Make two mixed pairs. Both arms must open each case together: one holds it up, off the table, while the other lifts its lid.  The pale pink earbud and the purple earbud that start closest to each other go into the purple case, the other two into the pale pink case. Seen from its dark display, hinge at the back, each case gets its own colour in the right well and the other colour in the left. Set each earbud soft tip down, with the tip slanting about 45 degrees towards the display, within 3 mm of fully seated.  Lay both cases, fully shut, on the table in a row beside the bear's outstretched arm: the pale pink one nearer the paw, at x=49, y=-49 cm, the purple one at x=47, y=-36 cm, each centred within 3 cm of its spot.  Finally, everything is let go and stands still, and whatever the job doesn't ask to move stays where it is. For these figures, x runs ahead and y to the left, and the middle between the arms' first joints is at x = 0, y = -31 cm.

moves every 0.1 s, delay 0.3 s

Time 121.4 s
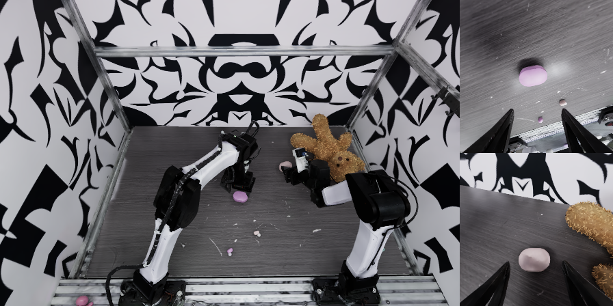C552 R562708399467544583593499538076 L506700359511599487594485470073

R507499481495500499500 L487508488492497511500
R506500482495500499500 L488507488493497510500
R506502482495500499500 L488507488493497510500
R506503482495500499500 L488507488493498510500
R506503482495500499500 L488507489493498509500
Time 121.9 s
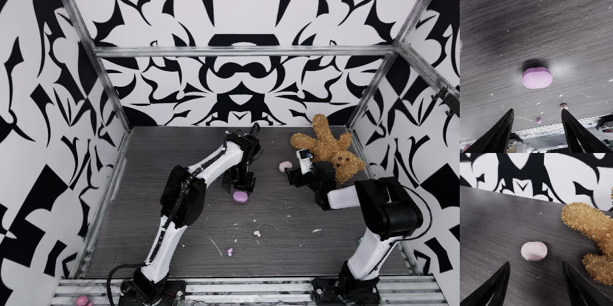C552 R564704394467545583593499537076 L506702360504599485597492478073

R505504484495500499500 L487506488493498509500
R504505486495500499500 L487504487493499508500
R504507488495500499500 L487503488493499508500
R504508488495500499500 L487503487493500507500
R504507489496500499500 L487504487493500507500
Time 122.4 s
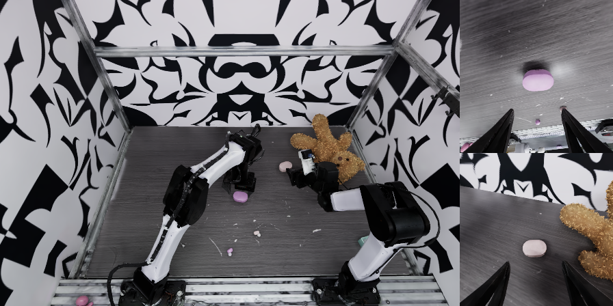C552 R565702392467545583593499537076 L506704360502599485598495480073

R504507489496500500500 L487505486493500507500
R504507489496501500500 L487505486493500507500
R504507489496501499500 L487505486493500507500
R503507489496501499500 L487505487493500507500
R503506490496501499500 L487505486493500507500
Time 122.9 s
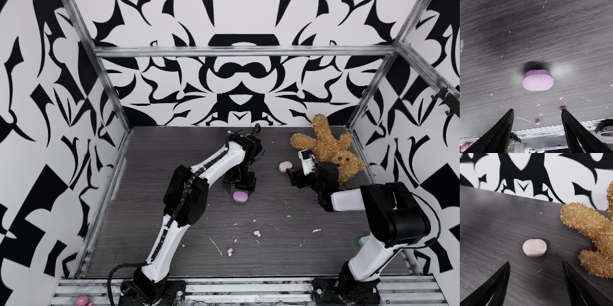C552 R565702391467546582593499538076 L506703361502599485598495480073

R503506490496501499500 L487505487493500507500
R503506490496500500500 L488505488493500507500
R503506490496500500500 L489505489494500506500
R503506490496501499500 L489504489494500506500
R504506490496501499500 L490502490495500505500
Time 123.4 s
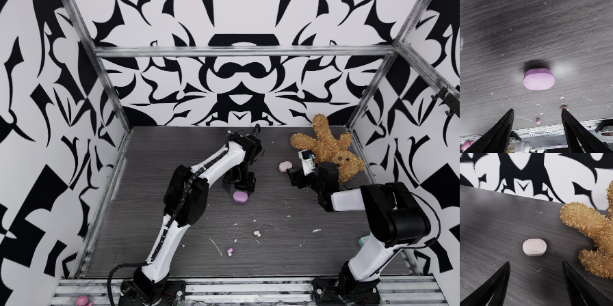C552 R565702391467546582593499538076 L506703360501599484598496480073

R504506490496501499500 L490502490495500505500
R503506490496501499500 L490502490495500505500
R504506490496501499500 L490502490495500505500
R504506490496501499500 L490502490495500505500
R503506490496501499500 L491502491495500505500
R503506490496501499500 L493502493496500504500
R504506490496501499500 L496502496497500503500
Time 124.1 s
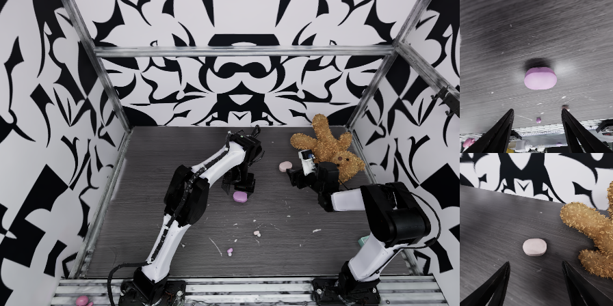C552 R565702391467546582593499538076 L505704359500598482598497480073

R503506490496501499500 L498501498
R503506490496501499500
R503506490496501499500
R503506490496500500500
R503506490496500500500
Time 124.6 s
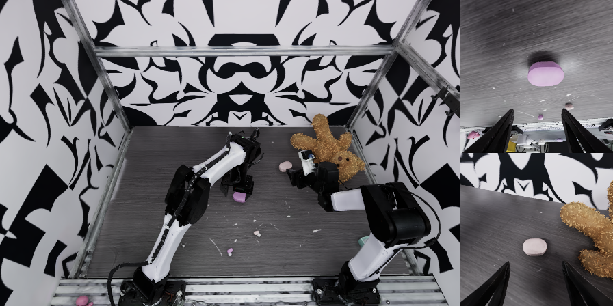C552 R565702391467546582593500538076 L503705357496598479598500480073

R503505491497501500500
R503505492
R503504492
R503503493
R503502494
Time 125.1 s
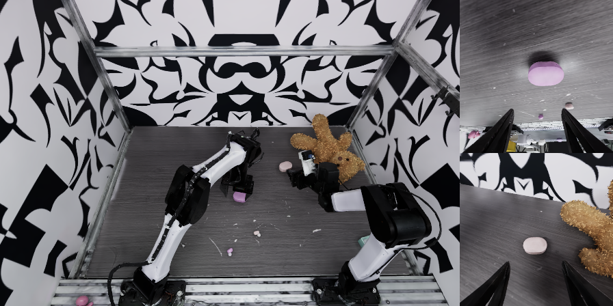C552 R565703390467547582593500538076 L503704357496598479598500480073

R503503494
R503503494 L505507508501499500500
R503503494 L510512515500498500500
R503503494 L509512515
R503503494 L507513512
R502502495 L504510508499498500500
R502502497 L505507510
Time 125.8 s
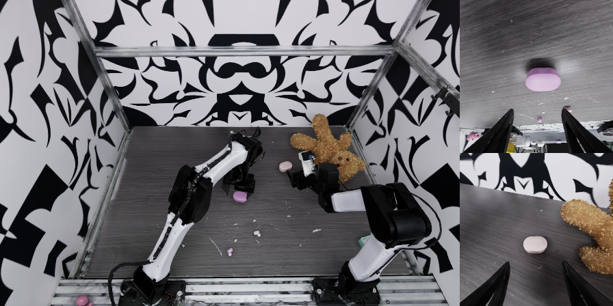C552 R565703390467547582593500538076 L505705359496598479598500481073

R502502498 L504506509
R501502498 L502507505
R501502498 L500508501
R501502499 L499508500
R501502499 L499510500
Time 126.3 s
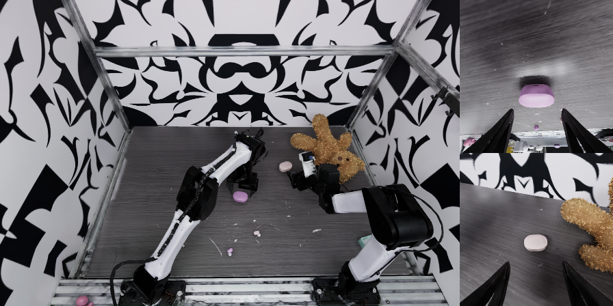C552 R565703389467548581593500538076 L508710364496598480598500481073

R501502499 L499513500
R501502499 L500513501
R501502499 L501510502
R501502499 L501507503
R501502499 L500506502
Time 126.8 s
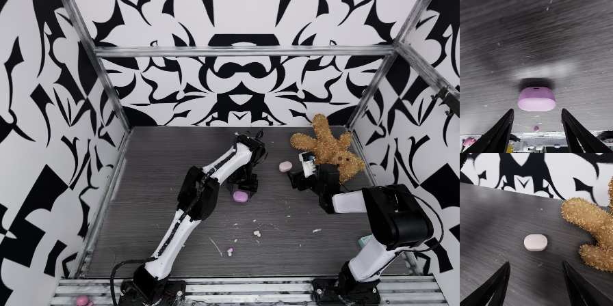C552 R565703389467548581593500538076 L508712364495598478598501481073

L500506502
L500505502
L501505502
L501505502
L500504502
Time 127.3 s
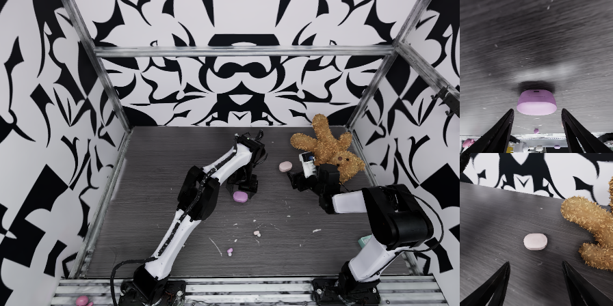C552 R566704389467548581593500537076 L508714364495598479598501482073

L500504502
L500504502
L501504502
L501504502
L500504501
L500504501
L500504501
L500503501
L501503501
L500502501
L500502501
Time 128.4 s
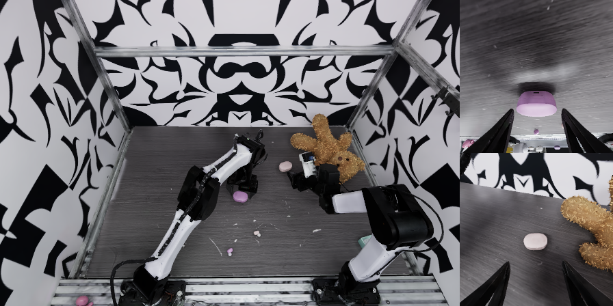C552 R566704389467548581593501537076 L508714364495598479598501482073

L500502501
L500502501
L500502501
L500502501
L500502501
L500502501
L500502501
L500502501
L500502501
L500502501
L500502501
L500502501
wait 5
L500499501
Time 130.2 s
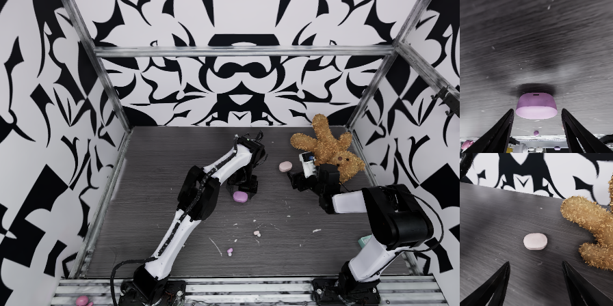C552 R566704389467548581593501537076 L508715364495598479598501482073

L500498501
L501498500
L501498500
L501498500
L501498500
L501498500
L501498500
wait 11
L499499500500499500495
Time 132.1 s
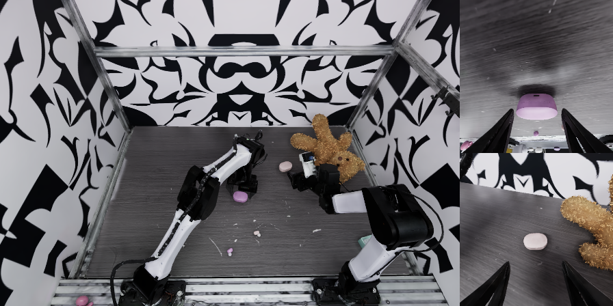C552 R566704389467548581593501537076 L508715364496598479598500482073

L499500500500499500495
L500500500500500500491
L499500500500500500491
L499500500500500500491
L499500500500500500491
L499500500500500500491
L499499500500500500495
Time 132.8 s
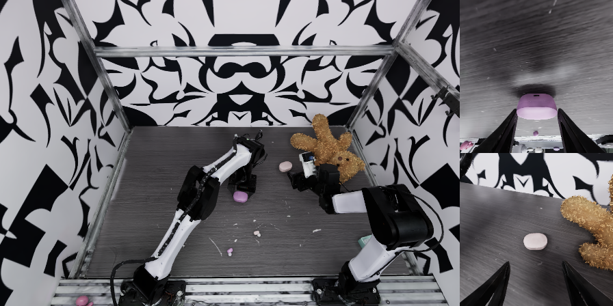C552 R566704389467548581593501537076 L509715364496598479598500483060

L500500500500500500495
L500500500500500500495
L499500500500500500506
L495486495501500500500
L491473490502500499500
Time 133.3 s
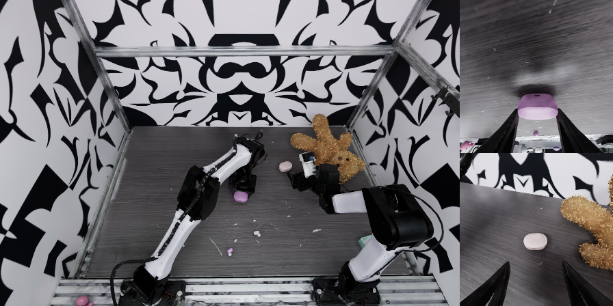C552 R566704389467548581593501537076 L509715364496598479598500483058

L489466487503500498500
L487460486503494497500
L486460485503487497500
L488470487502481498500
L491477491502476498500
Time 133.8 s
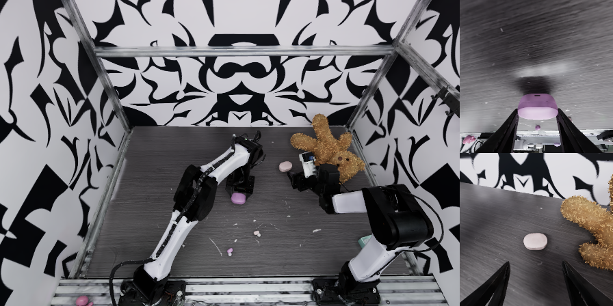C552 R566704389467548581593501537076 L506711361495597478599501483058

L497483497502474497500
L499485498502473496500
R488495491498494499500 L501484501502474495500
R476490483497488498500 L501484501502475495500
R473488480496486497500 L503485502503480496500
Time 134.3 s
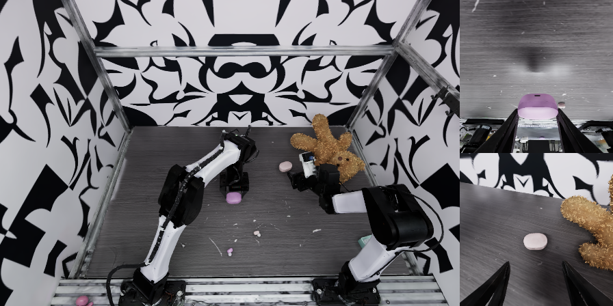C552 R566704389467548581593501537076 L501701356501598478600500507058

R465485476497482497500 L502487501502480496500
R461487473496480498500 L503487501501480496500
R464490476496481498500 L502488501501482496500
R463487475497480499500 L502487502501481496500
R461484475498479499500 L502487501500480495500
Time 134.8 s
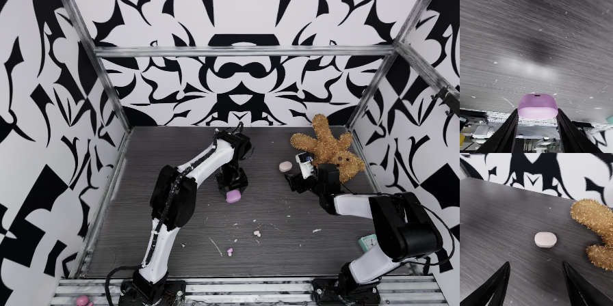C552 R560700383461552576589500546076 L500698356509597480594498533058

R464482479499481500500 L502487501500482495500
R461478478501480501505 L502487501500482495500
R461477477501479502505 L502486501500481495500
R464479478502480502500 L503488501500483496500
R462477477503480503500 L503487501499482495500
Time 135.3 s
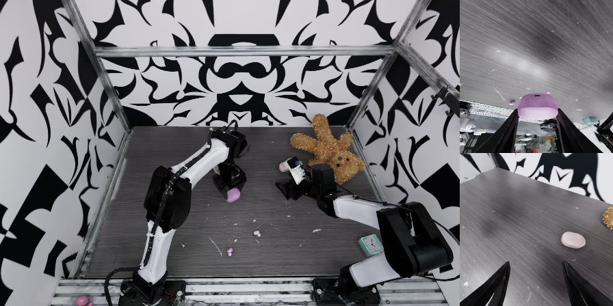C552 R549698373447556563577501564077 L500695356516597481584497554058

R460476476503479504500 L503487501499481495500
R463477478503481504500 L502488501499482495500
R462474477504480506500 L502486501499481495500
R461473476505479507500 L503486501498481494500
R464475477505481506500 L503487501498483495500
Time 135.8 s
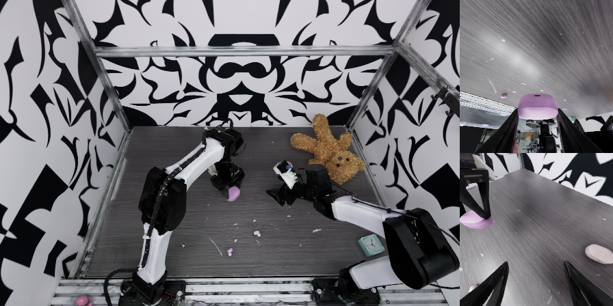C552 R537694365434555550562503578080 L500693356522596482570497571058

R463474478506481507500 L503488501498483495500
R466474479506483507500 L503488501498484495500
R468473481507484508500 L503488500498485495500
R471473485507486508500 L503489501499487495500
R474476493508489507500 L503489500499489495500
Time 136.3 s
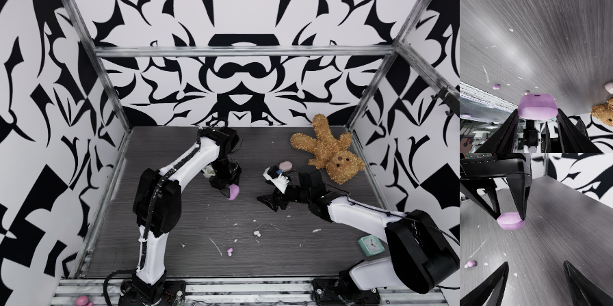C552 R526690356422551537545504589080 L500690356528594484554499584058

R476480498507492506500 L503490500499490495500
R477483501506494505500 L503491500499491495500
R479488503505495504500 L503491501499492496500
R480492504504496503500 L503491500500493496500
R482493504503496503500 L503491500500493496500
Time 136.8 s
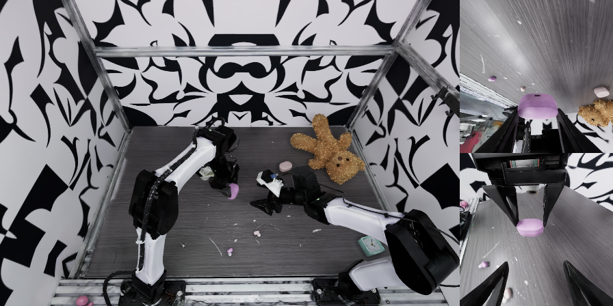C552 R519687351417546530535503594080 L500688356533593484540501591058

R482493505503497503500 L503490500500494496500
R483492505503498503500 L502491501500494496500
R485492504503498503500 L503492501501496496500
R488491504502498503500 L503492500502498496500
R490491505502499503500 L503492500502499496500
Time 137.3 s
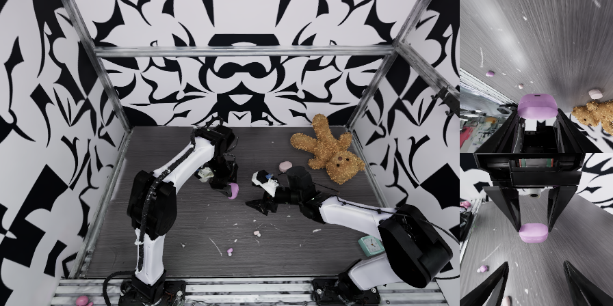C552 R515687351415545528532502595080 L500687356535593485533503594058

R491491504502499502500 L503493500502499496500
R491492504502498502500 L503493500502499497500
R491492504502498502500 L503494500502499497500
R491492503502498502500 L503494500502500497500
R491493503502498502500 L503494500502500497500
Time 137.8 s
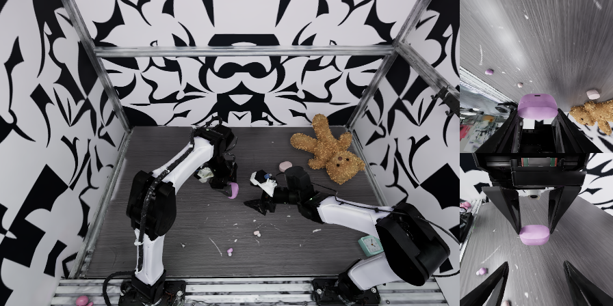C552 R513687352415544528532502595080 L500687356536592485530504595058

R491493503502498502500 L503493500502500497500
R491493503502498502500 L503494500502500497500
R491493503502498502500 L502493500502500497500
R491493503502498502500 L502494500502500497500
R493493502 L503494500502500497500
R495495500 L503493500502500497500
R497497499 L503493500502500497500
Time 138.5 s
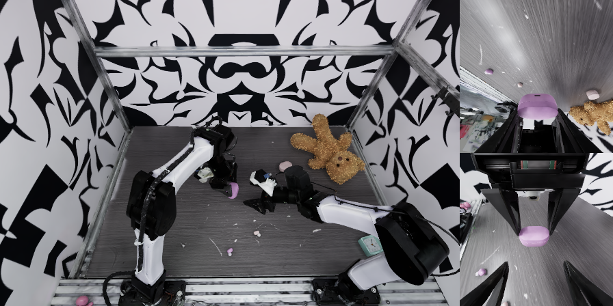C552 R513687352415544528532501595080 L500687356536592485530504595058

R498499499 L503493500502500497500
R498499499 L502494500502500497500
R499499499 L503494500502500497500
L502494500502500497500
L502495500502500497500
L502496500
